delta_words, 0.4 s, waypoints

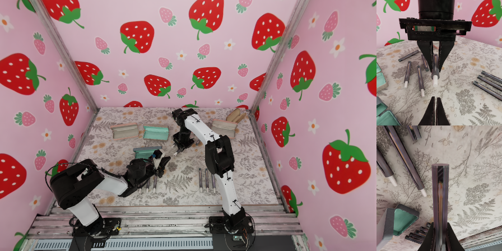R -16 794 500, -14 98 -12, 71 2 -71, 14. L -83 781 430, 71 19 67, 68 1 -73, 3. Camera 893, 2 76 65, 100 -3 0

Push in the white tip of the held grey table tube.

R left 1 up 4 near 6 tipnear 1 cw 1 tipright 1 close 14 L right 4 away 3 ccw 1 tipright 1 open 1
